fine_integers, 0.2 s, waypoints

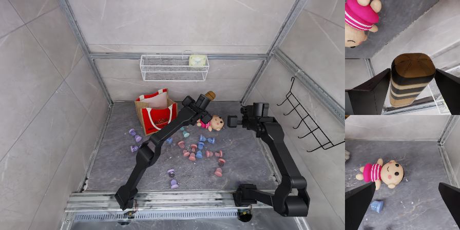R 353 -314 271, 74 -3 -67, -2 -100 1, 86. L 455 -95 259, 79 -28 -55, 54 75 39, 54. Camera -122 81 885, 63 -2 -77, -1 -100 2
35255,-31370,27125,28547,-243,12598,8586,45508,-9469,25891,8626,19790,840,5414

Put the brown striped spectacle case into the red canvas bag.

35256,-31367,27131,28547,-244,12602,8586,45078,-7592,32129,10284,17855,2300,1444
